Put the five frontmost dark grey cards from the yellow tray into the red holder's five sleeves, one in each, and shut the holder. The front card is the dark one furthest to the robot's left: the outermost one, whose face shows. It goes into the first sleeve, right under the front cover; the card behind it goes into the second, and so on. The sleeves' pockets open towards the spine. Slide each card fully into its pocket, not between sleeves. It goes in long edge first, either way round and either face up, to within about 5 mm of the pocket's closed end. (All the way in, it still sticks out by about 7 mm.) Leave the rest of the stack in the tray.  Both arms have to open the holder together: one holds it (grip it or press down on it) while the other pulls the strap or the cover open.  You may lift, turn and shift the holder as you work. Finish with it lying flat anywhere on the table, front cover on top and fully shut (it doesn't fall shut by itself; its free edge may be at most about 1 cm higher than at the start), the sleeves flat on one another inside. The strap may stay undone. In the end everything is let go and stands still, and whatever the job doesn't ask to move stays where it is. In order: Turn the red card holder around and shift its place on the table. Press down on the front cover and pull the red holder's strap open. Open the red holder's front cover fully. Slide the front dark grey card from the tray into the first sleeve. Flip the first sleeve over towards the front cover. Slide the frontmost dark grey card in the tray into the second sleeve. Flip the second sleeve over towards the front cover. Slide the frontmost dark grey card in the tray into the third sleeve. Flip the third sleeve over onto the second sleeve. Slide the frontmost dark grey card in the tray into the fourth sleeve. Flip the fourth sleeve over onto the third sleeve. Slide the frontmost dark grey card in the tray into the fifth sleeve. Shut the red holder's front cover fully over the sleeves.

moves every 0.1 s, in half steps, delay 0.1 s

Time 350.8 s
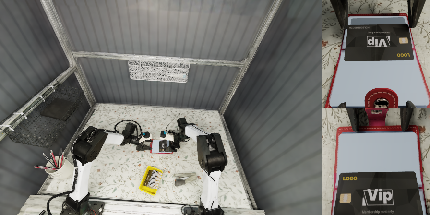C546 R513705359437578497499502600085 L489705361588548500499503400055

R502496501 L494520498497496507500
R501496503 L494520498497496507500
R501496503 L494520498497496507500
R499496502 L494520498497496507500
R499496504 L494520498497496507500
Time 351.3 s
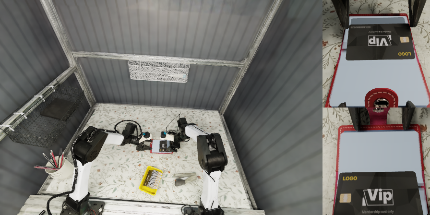C546 R513705359438578497499503600085 L489705361588548500499503400055

R499496504 L494520498497496507500
R499496504 L494520498497496507500
R499496504 L494520498497496507500
R499496504 L494520498497496507500
R499496504 L494520498497496507500
R497496503 L494520498497496507500
R496496505 L494520498497496507500
R494496504 L494520498497496507500
R492496503 L494520498497496507500
R490496503 L494520498497496507500
R490496505 L494520498497496507500
R485496505 L494520498497496507500
R481496503 L494520498497496507500
R483496504 L494520498497496507500
R483496504 L494520498497496507500
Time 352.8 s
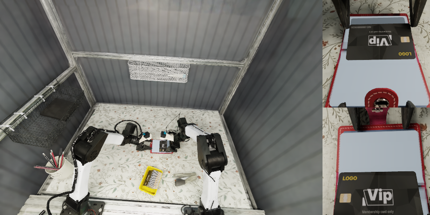C546 R513705358438578497500504600085 L489705361588548500499503400055

R485498505 L494520498497496507500
R485498505 L494520498497496507500
R485498505 L494520498497496507500
R488498504 L494520498497496507500
R492496503 L494520498497496507500
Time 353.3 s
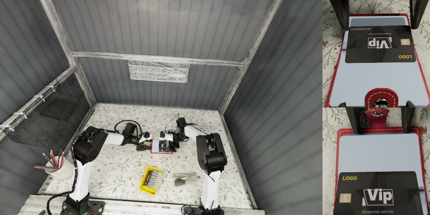C546 R512705358438579497500504600085 L489705361588548500499503400055

R497498503 L494520498497496507500
R499496504 L494520498497496507500
L494520498497496507500
L494520498497496507500
L494520498497496507500
L494520498497496507500
R501494503501500498500 L494520498497496507500
R505492504502500494500 L494520498497496507500
R507490505503500493500 L494520498497496507500
R509488506503500488500 L494520498497496507500
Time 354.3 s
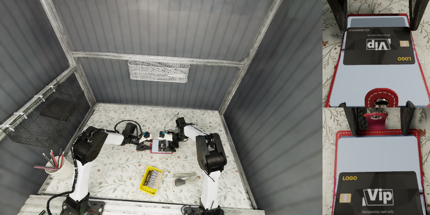C546 R512705359439579498500503600085 L489705361588548500499503400055

R514486501502500490500 L494520498497496507500
R517486500500500494500 L494520498497496507500
R521488495 L494520498497496507500
R525486497 L494520498497496507500
R522486500 L494520498497496507500
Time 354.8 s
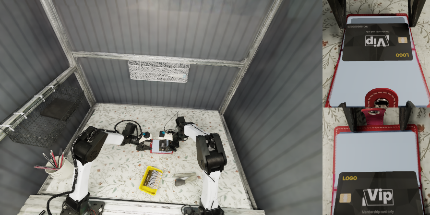C546 R513704359442581497500503600085 L489705361588548500499503400055

R514488501 L494520498497496507500
R506490500 L494520498497496507500
R502494501 L494520498497496507500
R501494503 L494520498497496507500
R501496503 L494520498497496507500
R499498504 L494520498497496507500
L494520498497496507500
L494520498497496507500
L494520498497496507500
L494520498497496507500
L494520498497496507500
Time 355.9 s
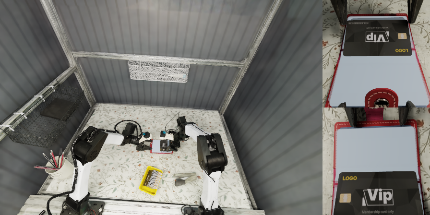C546 R514704359442581498500503600085 L489705361588548500499503400055

L494520498497496507500
L494520498497496507500
L494520498497496507500
L494520498497496507500
L494520498497496507500
L494520498497496507500
L494520498497496507500
L494520498497496507500
R498500499 L494520498497496507500
R496502499 L494520498497496507500
R494506498 L494520498497496507500
R495508496 L494520498497496507500
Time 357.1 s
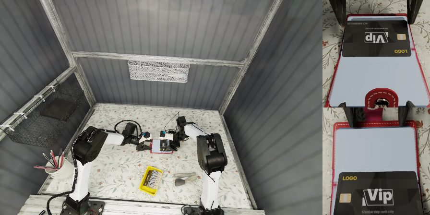C546 R514704360442582498500502600085 L489705361588548500499503400055

R498508495 L494520498497496507500
R500508494 L494520498497496507500
R503508493 L494520498497496507500
R503508493 L494520498497496507500
R503508493 L494520498497496507500
R503508493 L494520498497496507500
R503508493 L494520498497496507500
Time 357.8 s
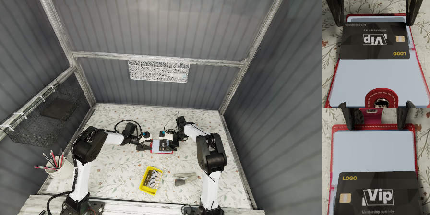C546 R513704360442582499499501600085 L489705361588548500499503400055

R502504494 L494520498497496507500
R501504496 L494520498497496507500
R501504496 L494520498497496507500
R501504498 L494520498497496507500
L494520498497496507500
L494520498497496507500
R501502498 L494520498497496507500
R501502498 L494520498497496507500
R501504496 L494520498497496507500
R503504497 L494520498497496507500
R503504497 L494520498497496507500
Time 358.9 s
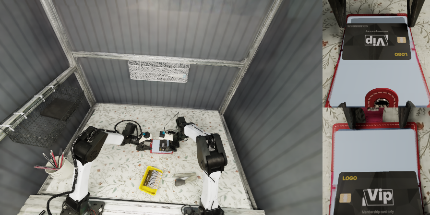C546 R513704360442582499500501600085 L489705361588548500499503400055

R503504497 L494520498497496507500
R503504497 L494520498497496507500
R503502497 L494520498497496507500
R503502497 L494520498497496507500
R503502497 L494520498497496507500
R501502496 L494520498497496507500
R501502496 L494520498497496507500
L494520498497496507500
L494520498497496507500
L494520498497496507500
L494520498497496507500
L494520498497496507500
L494520498497496507500
L494520498497496507500
R503500499 L494520498497496507500
L494520498497496507500
L494520498497496507500
L494520498497496507500
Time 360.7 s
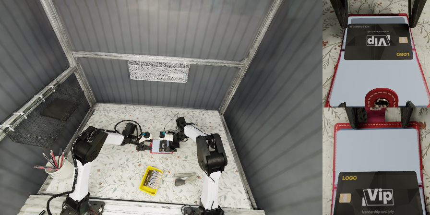C546 R513705359442582498500502600085 L489705361588548500499503400055

L494520498497496507500
L494520498497496507500
L494520498497496507500
L494520498497496507500
L494520498497496507500
L494520498497496507500
L494520498497496507500
L494520498497496507500
L494520498497496507500
L494520498497496507500
L494520498497496507500
R501500503 L494520498497496507500
R502500505 L494520498497496507500
R502500505 L494520498497496507500
R502500505 L494520498497496507500
R498500506 L494520498497496507500
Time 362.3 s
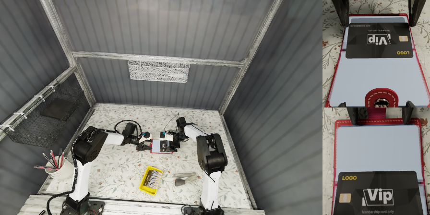C546 R514705359443582498500502600085 L489705361588548500499503400055

R496498505 L494520498497496507500
R494498504 L494520498497496507500
R494498504 L494520498497496507500
R494498504 L494520498497496507500
R494498504 L494520498497496507500
R496498505 L494520498497496507500
R496498505 L494520498497496507500
R496498505 L494520498497496507500
R495500502 L494520498497496507500
R496502500 L494520498497496507500
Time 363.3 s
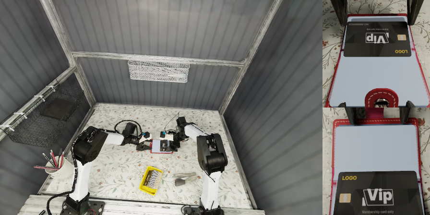C546 R514704359443582499500502600085 L489705361588548500499503400055

R498504499 L494520498497496507500
L494520498497496507500
L494520498497496507500
L494520498497496507500
L494520498497496507500
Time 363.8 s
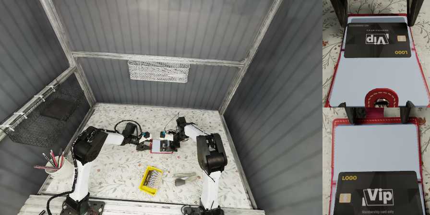C546 R514705359443582498500502600085 L489705361588548500499503400055

L494520498497496507500
L494520498497496507500
L494520498497496507500
L494520498497496507500
R498502499 L494520498497496507500
L494520498497496507500
L494520498497496507500
L494520498497496507500
L494520498497496507500
L494520498497496507500
L494520498497496507500
L494520498497496507500
L494520498497496507500
L494520498497496507500
L494520498497496507500
L494520498497496507500
L494520498497496507500
L494520498497496507500
L494520498497496507500
L494520498497496507500
R498502499 L494520498497496507500
R496502499 L494520498497496507500
R494502498 L494520498497496507500
R490502498 L494520498497496507500
R488502497 L494520498497496507500
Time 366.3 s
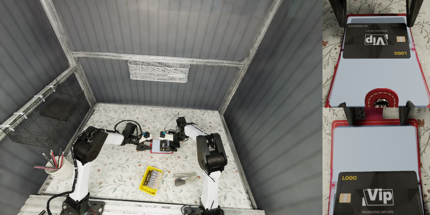C546 R514705360442582499500502600085 L489705361588548500499503400055

R487502495 L494520498497496507500
R489502496 L494520498497496507500
R491502496 L494520498497496507500
R493502497 L494520498497496507500
R493502497 L494520498497496507500
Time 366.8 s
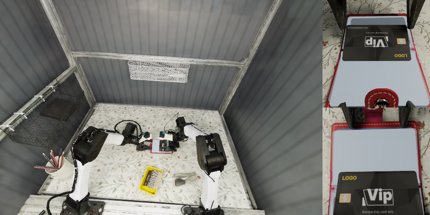C546 R513705360442582498500502600085 L489705361588548500499503400055

R493502497 L494520498497496507500
R493502497 L494520498497496507500
R494502498 L494520498497496507500
R494502498 L494520498497496507500
R496502499 L494520498497496507500
R497502497 L494520498497496507500
L494520498497496507500
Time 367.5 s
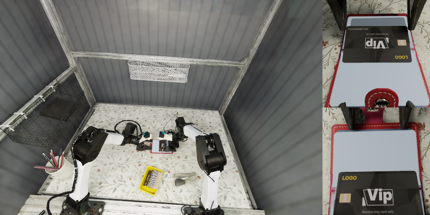C546 R513705359442582498500502600085 L489705361588548500499503400055

L494520498497496507500
L494520498497496507500
R496502499 L494520498497496507500
R494502498501498503500 L494520498497496507500
R491502496 L494520498497496507500
R488504497500498504500 L494520498497496507500
R486502497502498507500 L494520498497496507500
R484502496501498509500 L494520498497496507500
R486500497501498509500 L494520498497496507500
R486496497499498508500 L494520498497496507500
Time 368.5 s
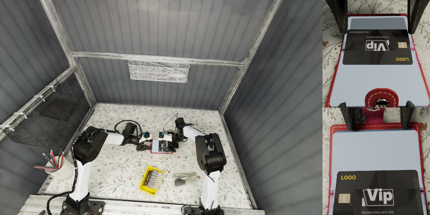C546 R512706359442581499501502600085 L489705361588548500499503400055

R488494497499498508500 L494520498497496507500
R488494497499498508500 L494520498497496507500
R488494497499498508500 L494520498497496507500
R490494498500498506500 L494520498497496507500
R490494498500498506500 L494520498497496507500
R492496499 L494520498497496507500
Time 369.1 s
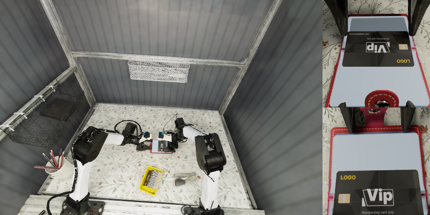C546 R511706359441581499501502600085 L489705361588548500499503400055

R494496498 L494520498497496507500
R496496499 L494520498497496507500
L494520498497496507500
L494520498497496507500
L494520498497496507500
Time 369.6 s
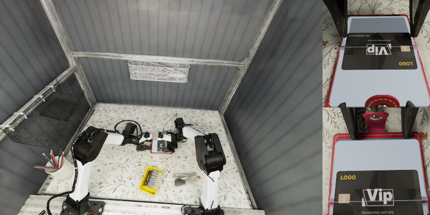C546 R510706359439579498500502600085 L489705361588548500499503400055

L494520498497496507500
R504500500 L494520498497496507500
R504500500 L494520498497496507500
L494520498497496507500
L494520498497496507500
L494520498497496507500
R504498501 L494520498497496507500
R504496501 L494520498497496507500
R504494501 L494520498497496507500
R503490503 L494520498497496507500
R504492501 L494520498497496507500
R503492503 L494520498497496507500
R504492501 L494520498497496507500
R504492501 L494520498497496507500
R504492501 L494520498497496507500
R503492503 L494520498497496507500
R503492503 L494520498497496507500
R503492503 L494520498497496507500
R503492503 L494520498497496507500
R503494503 L494520498497496507500
R501496503 L494520498497496507500
R501496503 L494520498497496507500
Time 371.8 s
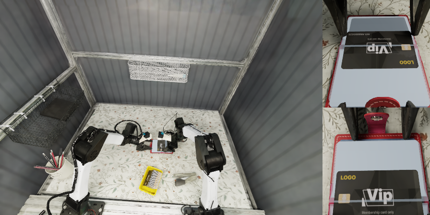C546 R510705359439579498499502600085 L489705361588548500499503400055

R501496503 L494520498497496507500
R501496503 L494520498497496507500
L494520498497496507500
L494520498497496507500
L494520498497496507500
L494520498497496507500
L494520498497496507500
L494520498497496507500
L494520498497496507500
R495498502 L494520498497496507500
R490500503501500503500 L494520498497496507500
R484502502502500505500 L494520498497496507500
R480504503502500507500 L494520498497496507500
R474506501501500509500 L494520498497496507500
R470508499502500512500 L494520498497496507500
R472508500500500511500 L494518498497496507500
R474508501501500509500 L494518498497498507500
